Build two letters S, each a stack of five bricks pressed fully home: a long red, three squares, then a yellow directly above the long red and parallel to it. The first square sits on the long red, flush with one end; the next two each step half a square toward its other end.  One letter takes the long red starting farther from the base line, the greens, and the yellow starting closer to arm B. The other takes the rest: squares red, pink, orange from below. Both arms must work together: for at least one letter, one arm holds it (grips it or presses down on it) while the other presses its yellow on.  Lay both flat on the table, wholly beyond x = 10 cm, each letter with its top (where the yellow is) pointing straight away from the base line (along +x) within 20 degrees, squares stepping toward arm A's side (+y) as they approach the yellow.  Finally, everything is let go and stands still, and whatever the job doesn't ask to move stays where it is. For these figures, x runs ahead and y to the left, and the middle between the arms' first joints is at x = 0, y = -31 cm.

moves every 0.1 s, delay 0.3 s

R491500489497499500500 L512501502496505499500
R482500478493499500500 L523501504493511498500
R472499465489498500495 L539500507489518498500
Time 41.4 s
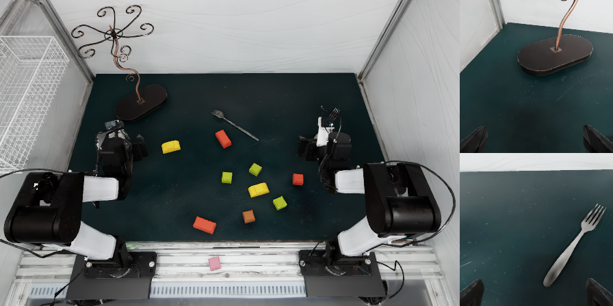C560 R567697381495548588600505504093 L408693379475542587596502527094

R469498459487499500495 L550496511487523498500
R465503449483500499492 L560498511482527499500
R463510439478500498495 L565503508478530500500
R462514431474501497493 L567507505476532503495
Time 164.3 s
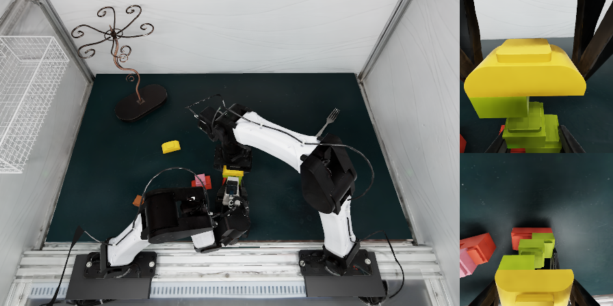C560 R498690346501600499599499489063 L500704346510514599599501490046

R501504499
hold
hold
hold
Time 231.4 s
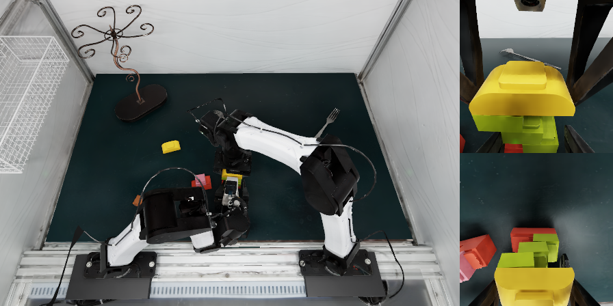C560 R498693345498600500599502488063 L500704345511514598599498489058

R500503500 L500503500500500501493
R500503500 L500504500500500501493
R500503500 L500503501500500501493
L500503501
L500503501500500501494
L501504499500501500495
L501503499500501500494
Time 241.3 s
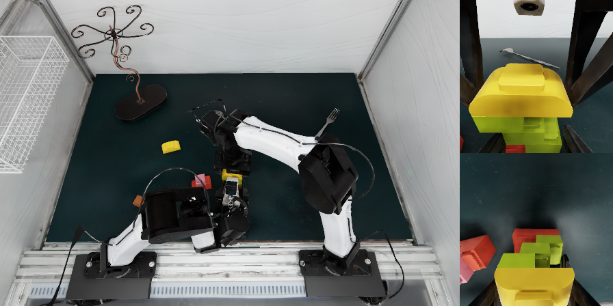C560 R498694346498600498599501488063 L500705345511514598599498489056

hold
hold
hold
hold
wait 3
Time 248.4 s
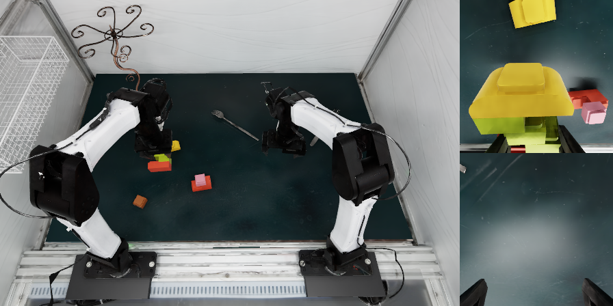C560 R538697364501600499599499487087 L442688355503600493600498508046

L506524501500501497500
L505512501
L504504500
L504500497
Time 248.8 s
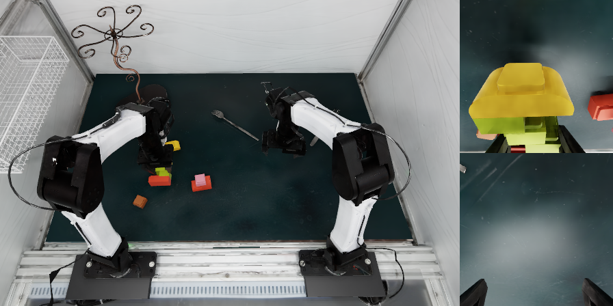C560 R538697364501600499599499487087 L442701351503599486600498504046

L503499495
L503499494497500499500
L502499493496500499500
L502499493496500499500
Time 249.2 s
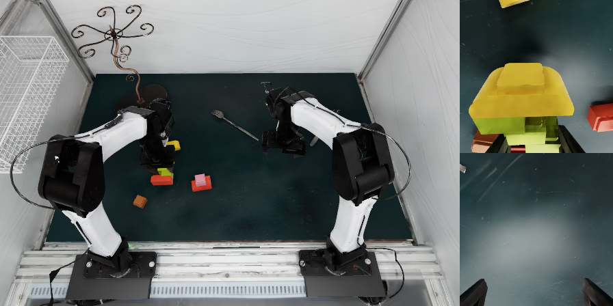C560 R538697364501600499599499487087 L443702353504599489600497504046

L501499494497500500500
L501499495
L500499498
hold
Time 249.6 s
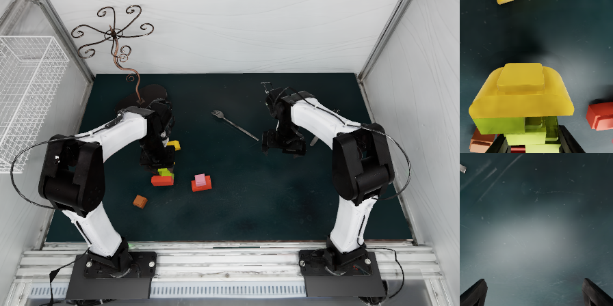C560 R538697364501600499599499487087 L443702352505599487600496504046

hold
hold
hold
hold
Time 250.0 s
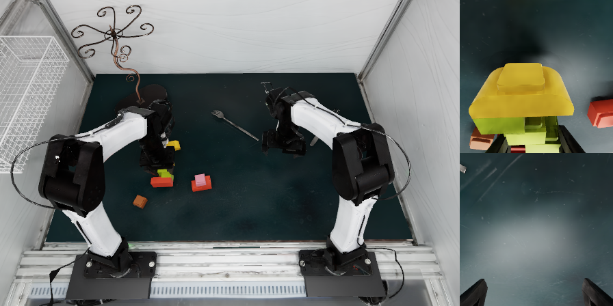C560 R538697364501600499599499487087 L443702351504599486600496504046

L500502501
L500506501
L500509501
L500513501
L500515500
L500515500
L500513501
L500511502
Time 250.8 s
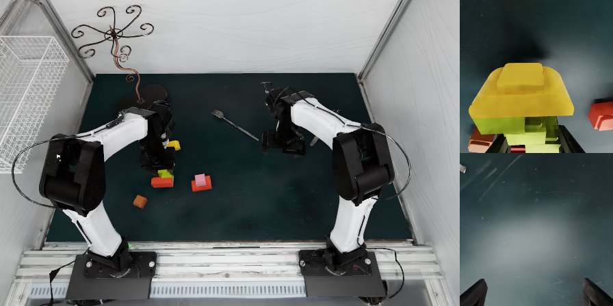C560 R538697364501600499599499487088 L443704351504599485600496504046

L500509502
L500508501
L500506500
L499506500
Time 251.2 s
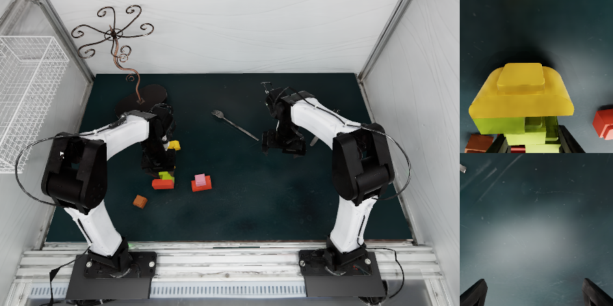C560 R538697364501600499599499487088 L443707351504599486600496504046

L499505500
L499505499
L500504499
L500503500
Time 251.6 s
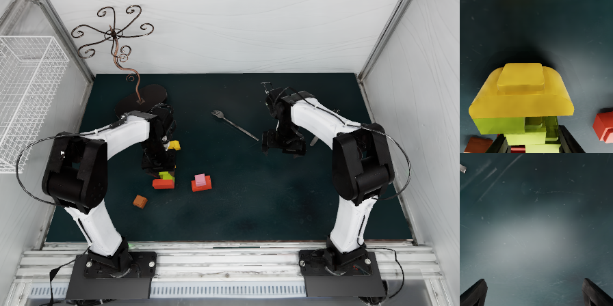C560 R538697364501600499599499487088 L443707351504599486600496504046

hold
hold
hold
hold
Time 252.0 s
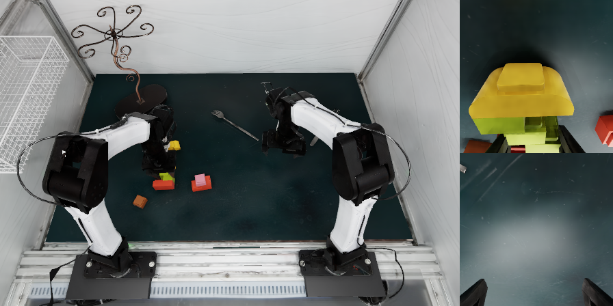C560 R538697364501600499599499487088 L443708351504599486600496504046

hold
L500500499500500500508
L500501499
L500500499500500500515
L500499499500500500515
L500498500500500500509
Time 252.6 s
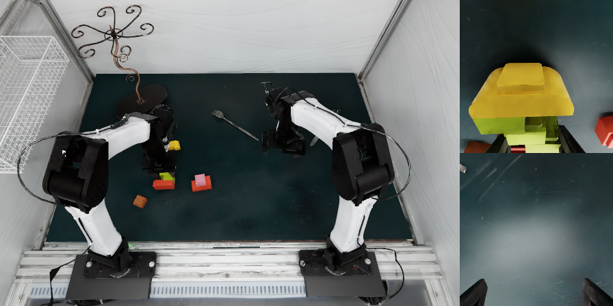C560 R538697364501600499599499487088 L443708351505599486600496504046

L500496500
L500486500
L500475500
L496458497502502500500
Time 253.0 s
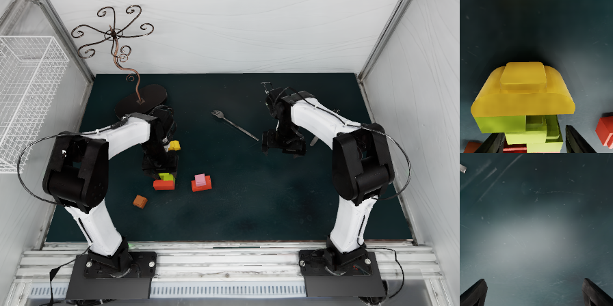C560 R538697364501600499599499487088 L443709351505599486600496504060

L493444496504504500500
L484451485506510500500
L477465475506515501500
L469483467504518503496
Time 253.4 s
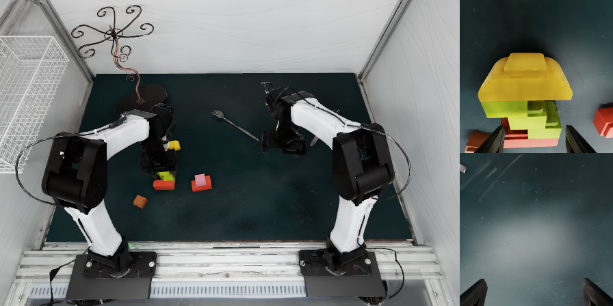C560 R538698364501600499599499487088 L443702350504599485600496503060

L466493465503520504500
L467496469505521503495
L468496473507521502500
L470498476509521502500
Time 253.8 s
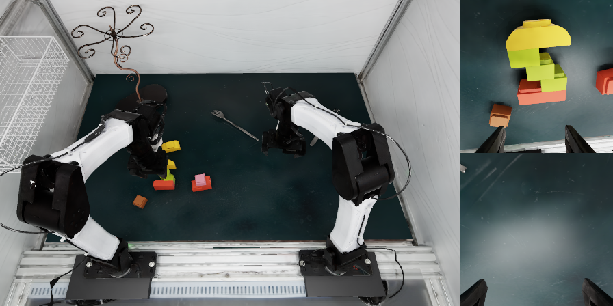C560 R538698364501600499599499487088 L436695341503599490599496490057

L473502480509521502500
L481512489507517501500
L488519497506512501500
L492521505505508501500
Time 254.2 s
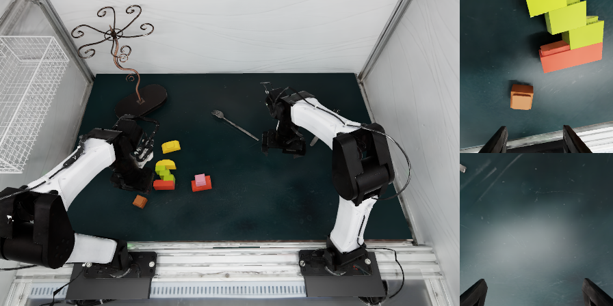C560 R538698364501600499599499487088 L426695331501600494596498473055

L494518509506505501500
L495509512506503501500
L497504511505502501500
L497500509504502500500
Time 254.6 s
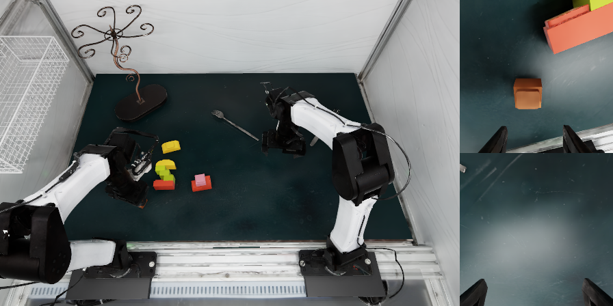C560 R538698364501600499599499487088 L423703328500600495593498464055

L497499507503501500500
L497499505
L498499504
L499499503
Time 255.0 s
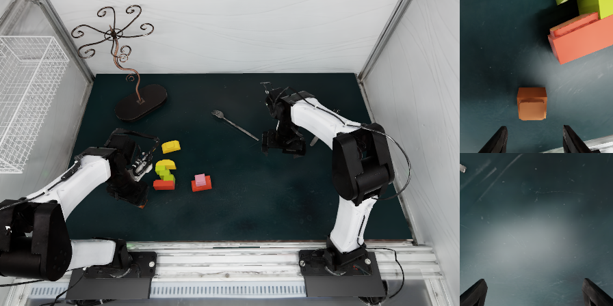C560 R538698364501600499599499487088 L423703329500600497593499463055

L499499502
L499499501
hold
hold
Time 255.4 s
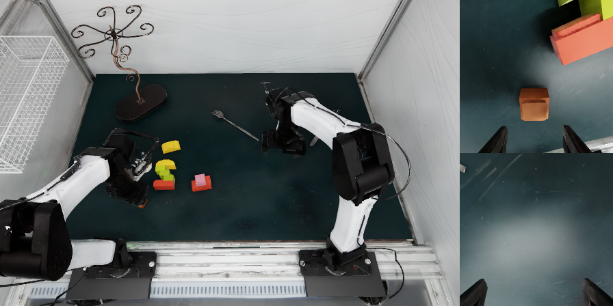C560 R538698364501600499599499487088 L422703329500600498593499462055

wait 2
R492499496506498499500 L502506502
R484498492511497499500 L503513504501498500500
R472494488520495499500 L503519503
R463483492529494500500 L502523501
R456476496537494501500 L502518502
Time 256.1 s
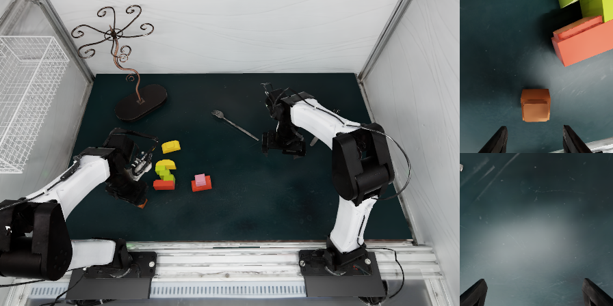C560 R537701361502600498599497488088 L422704330500600499593500462055

R454476499541496502500 L502514503
R452477499543497503500 L502508504
R452477500544498505500 L502505503
R451474501545498507500 L502503501
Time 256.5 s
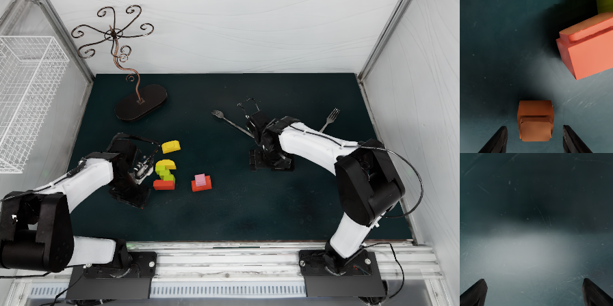C560 R525700351504598521600496501088 L422710330500600498593500463055

R450471502546499509500 L502503499
R449467502546499511500 L502503498
R449465500546499513500 L501503498
R449466498545499514500 L501503498
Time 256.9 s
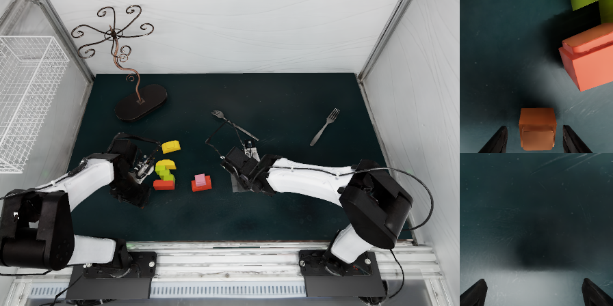C560 R510700343500585553599493512088 L422710331500600500593500463055

R450470495544499514500 L501502498
R451470493542499514500
R452467492541499516500
R458473493537500516500
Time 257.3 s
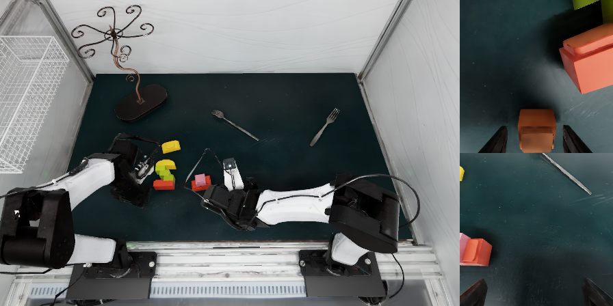C560 R492697337486555582598493521088 L423711330500600499593500464055

R465482494532501516500
R478497499523503514500
R488507503515504514500
R492502508509504513500
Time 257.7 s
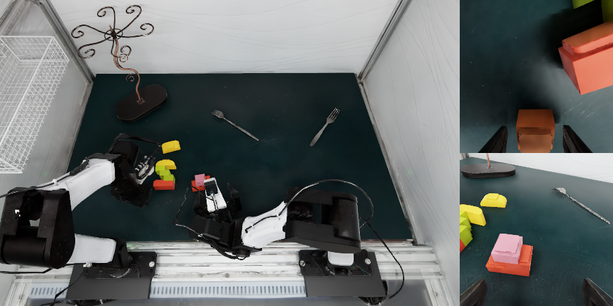C560 R481699333477529593596491526088 L423711330500600499593500465055

R492498510506504512500
R493489508504503511500
R493485507504503510500
R495485505503503508500
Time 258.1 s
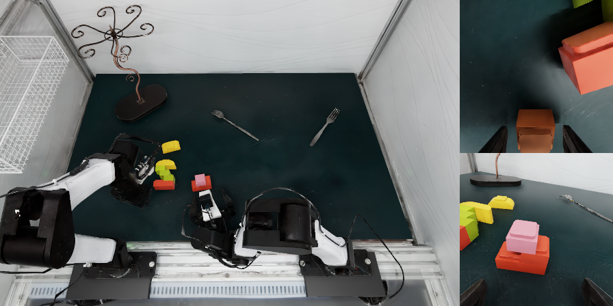C560 R478707333476519595596492526088 L423711330500600499593500465055

R496487504503503507500
R497489504502503506500
R497489504502503506500
R498491504502503505500
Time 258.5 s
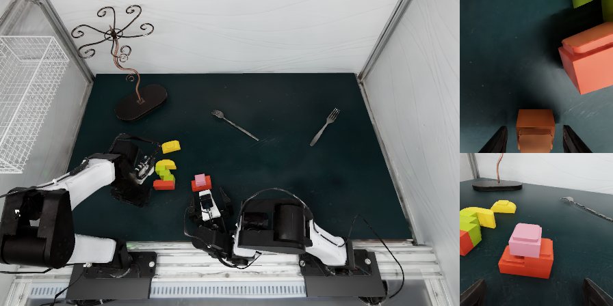C560 R477706334476517595596495526088 L423711330500600499593500465055

R500494503502502503500
R501497502
hold
hold
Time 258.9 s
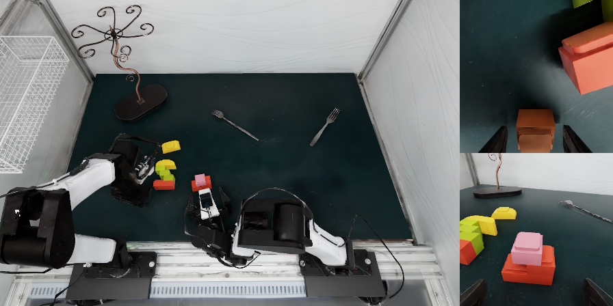C560 R476703335477514596597499523088 L423711330500600499593500465055

hold
R500502499
R500502499
hold
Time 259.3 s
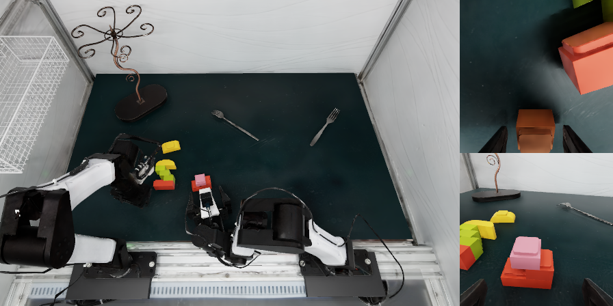C560 R476703335478513597597499523088 L423711330500600499593500465055

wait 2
R497504506499505499500
R495507513499509500500
R494507518499508500500
R499507520500506499500
R502507518500503498500
R500504515
R496500511
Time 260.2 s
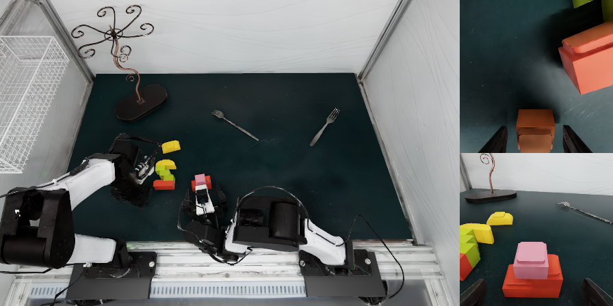C560 R474704340484514598599500516088 L423711330500600499593500465055

R493497508
R493498505
R493499502
R493499501
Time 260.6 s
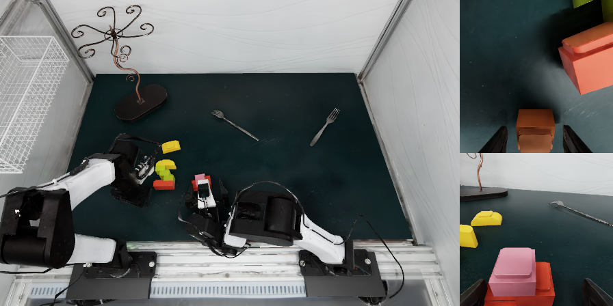C560 R476706344487514598599497513088 L423711330500600499593500465055

R494499500
R494499500
R494499500
R495499500
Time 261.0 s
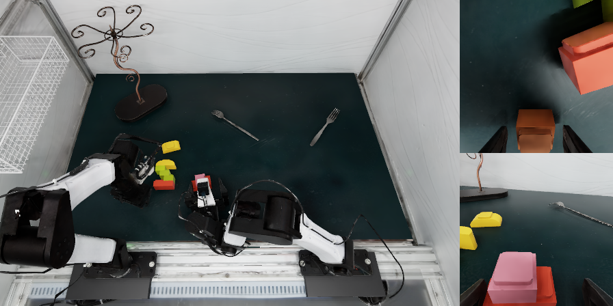C560 R475706345487514598599497513088 L423711330500600499593500465055

R497499500
hold
hold
hold
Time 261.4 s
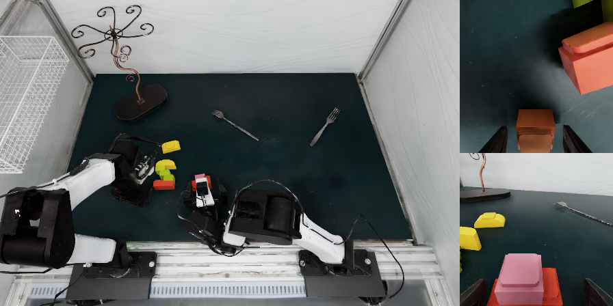C560 R474706345485514598599498515088 L423711330500600499593500465055

hold
R501500501500500501478 L500499500500500500481
R500500501499500502478 L500499500500500500481
R500500500499500502475 L500499501500500500484
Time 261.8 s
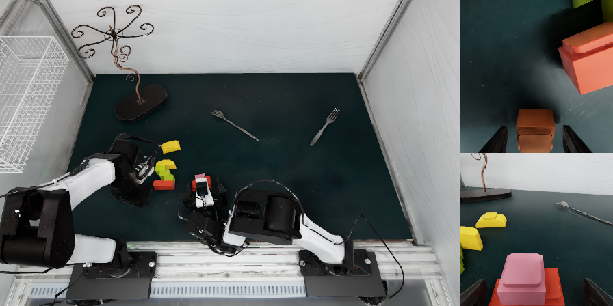C560 R474706345485514598599499515088 L423711330500600499593500465055

R501500499499500501487 L500500501500500500493
R501500499500500501487 L500499501500500500466
R501500500500500500493 L500499501500500500468
R501500499500500500494 L504489503500499500472
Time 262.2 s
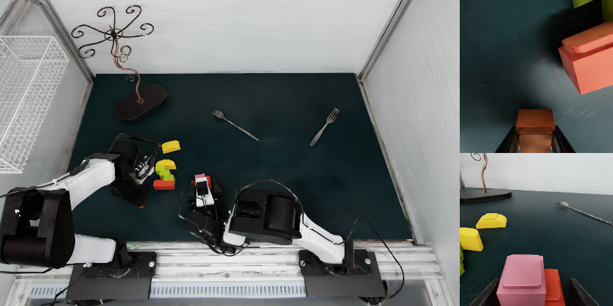C560 R474706345485514598599500515053 L423711330500600499593500465030

L507480504500497500473
L525467511500491500473
R501500500 L540458517501484500490
R501500499500500500494 L554453519500478500490
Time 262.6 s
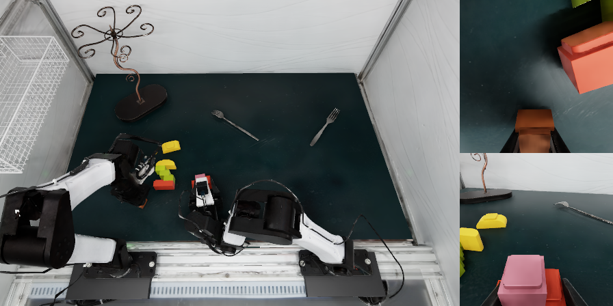C560 R474706345485514598599500516047 L424710331500600498593500464028

R501500499500500500494 L556455517498473500490
R501500499500500500494 L555458513495469501490
R501500499500500500505 L554459512494468501490
L550461511495469502490
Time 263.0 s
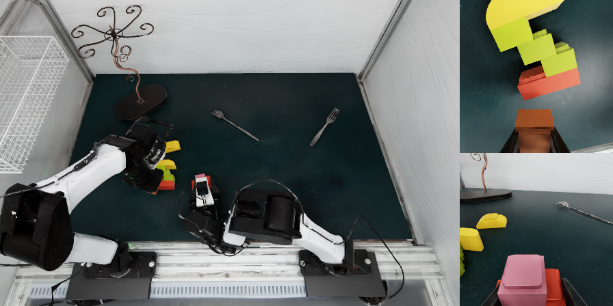C560 R474706345485514598599500516047 L440695339501600504596500473028

L545464509495470502490
L533483504495474502490
L524500502495478503490
L510523497494484503490
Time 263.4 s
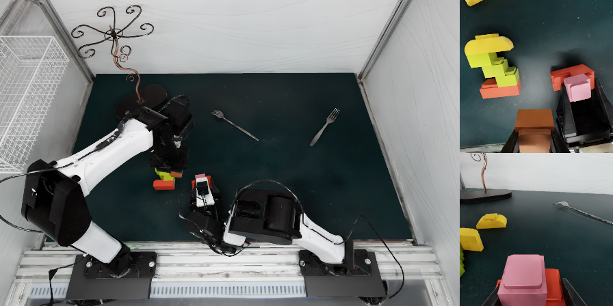C560 R474706345485514598599500516047 L462681347502600503600498500028

L504536497496490503490
L502534497498494501490
L503529498499496501490
L506517502
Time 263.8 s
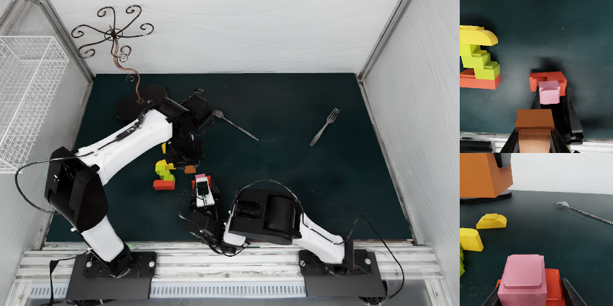C560 R474706345485514598599500516047 L466685347500600499599500513028

L505509503
L502505501
L500505499
L499505498
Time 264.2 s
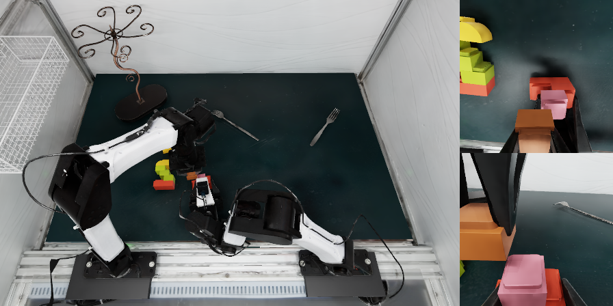C560 R474706345485514598599500516047 L467691346500600499599500515028

L499504498
L499504498
L499503499
L499502499
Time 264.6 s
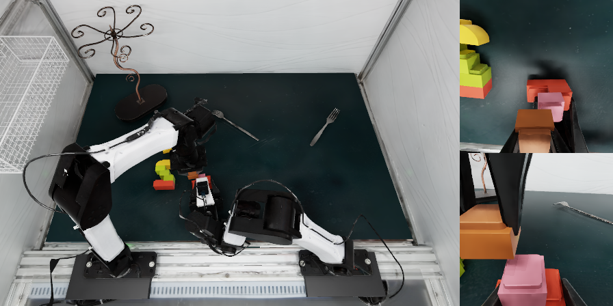C560 R474706345485514598599500516047 L467692346500600499599500516028

hold
hold
hold
L504502498
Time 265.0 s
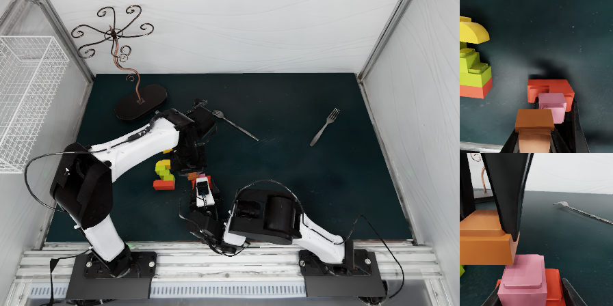C560 R474706345485514598599501515047 L468693346499600498599501516028

R500500500500501498500 L508504495
L507505496
L504504498
L501502501
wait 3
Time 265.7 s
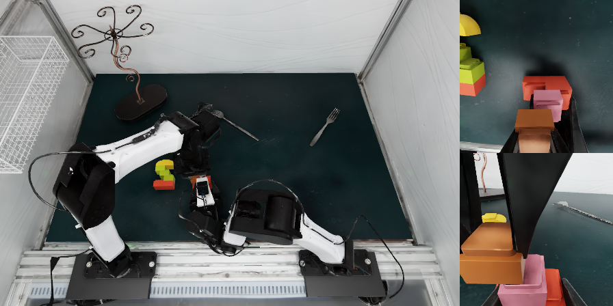C560 R474706345485514598599500515047 L470694344499600498599502516028

hold
hold
hold
hold
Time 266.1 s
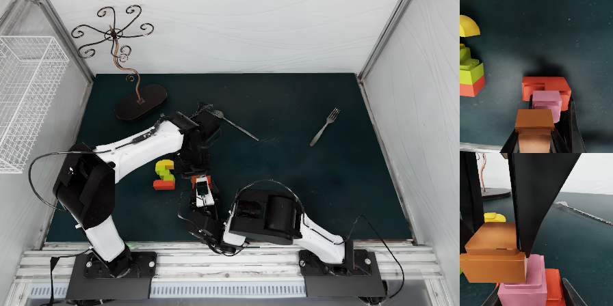C560 R474706345486514598599499515047 L470694345499600498599501516028

L498502500
L497504501500499499490
L497504501
L498503502
L500500503
L500499502
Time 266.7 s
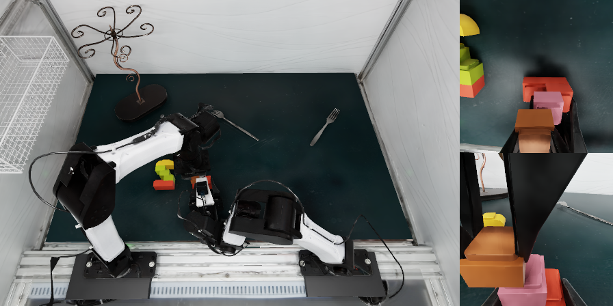C560 R474706345486514598599499515047 L469695344499600497599502516028

L500498502
hold
L500498501
hold
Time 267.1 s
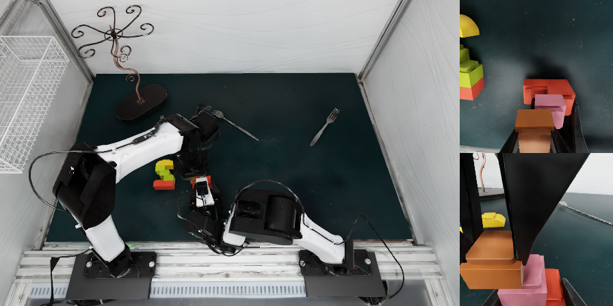C560 R474706345486514598599499515047 L469696344499600498599501516028

hold
hold
hold
hold
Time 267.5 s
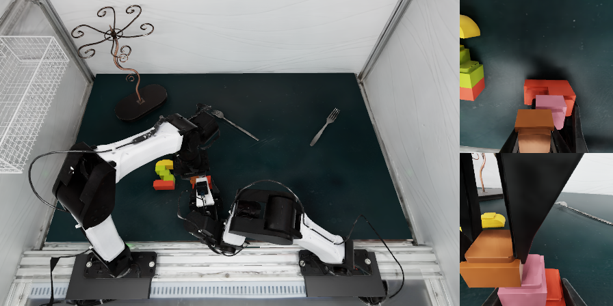C560 R474706345486514598599499514047 L469696345499600498599501517029

hold
L501498500
L503498499501501499490
L503498499
L502498500
L502498499
L502498499
L502498499
L501498500
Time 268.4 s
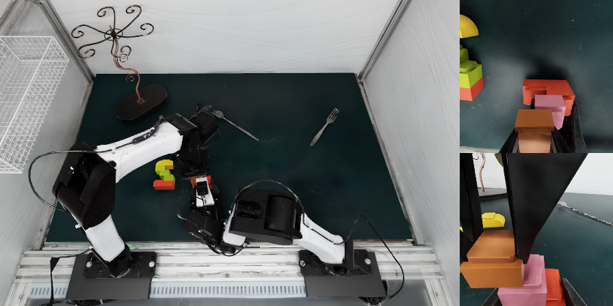C560 R474706345486514598599498514047 L469696345500600498599500517029

L500498500
hold
hold
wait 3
L500501499
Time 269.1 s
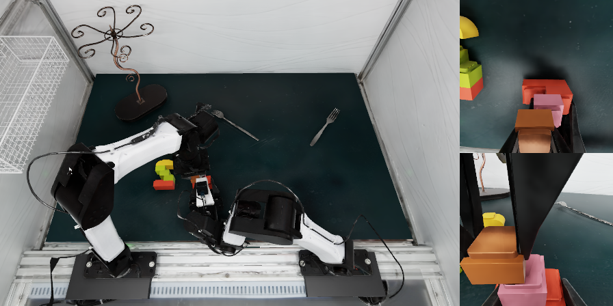C560 R474706345486514598599498514047 L469695345501600498599500517029

L500502499
L500502499
L501503500
L501502500
L501503500
L501503500
L501502500
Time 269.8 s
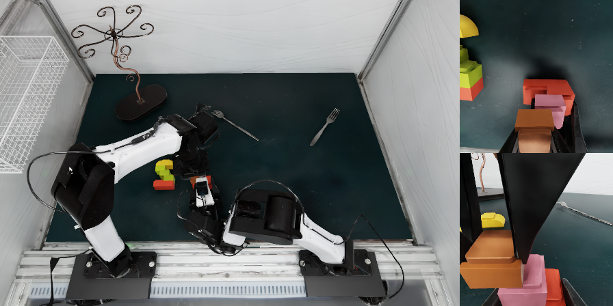C560 R474706345486514598599499514047 L469696345501600498599500517029

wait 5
L500502499
L500503498
L499504497
L498505496
L498506495
L498506496
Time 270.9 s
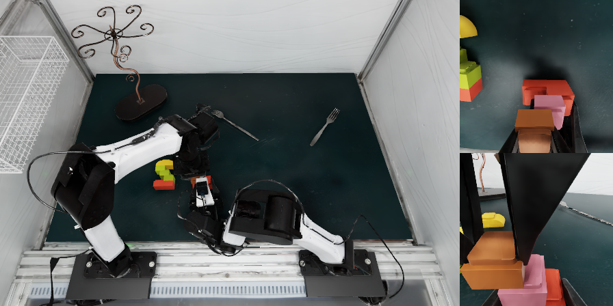C560 R474706345486514598599498514047 L469696345501600499599499517029

L499505497
L499505497
L498505496
L498505496
